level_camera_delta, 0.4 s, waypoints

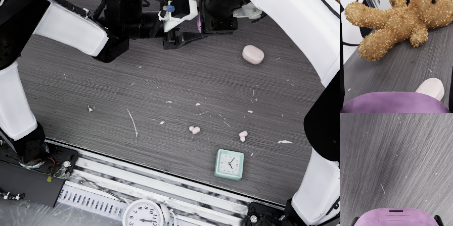R 84 522 457, -15 91 39, 8 40 -91, 58. L 73 550 468, 97 15 17, 10 38 -92, 57. Camera 703, 0 92 40, 100 0 0

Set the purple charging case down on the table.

R506496498498485533495 L499499501500499500459
